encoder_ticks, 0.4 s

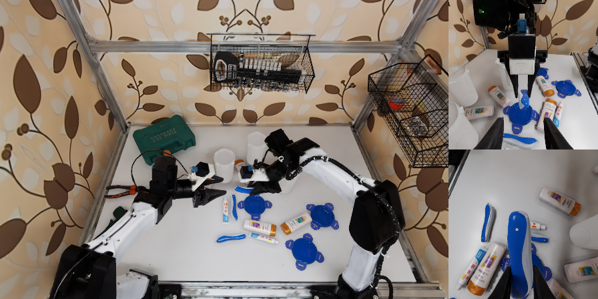R joints 29 107 89 -59 -37 -69, 298 -24 149, -13 62 -77, 98 21 1, 24. L joints -16 72 40 6 60 25, 272 80 218, 21 -95 -23, -98 -21 -2, 42. Camera -119 61 887, 63 1 -78, 0 -100 -1
2374,3260,3062,1379,1629,1267,24,1866,2871,2505,2111,2726,2327,42

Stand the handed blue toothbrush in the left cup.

2372,3267,3089,1397,1577,1310,17,1838,2884,2541,2079,2695,2341,42
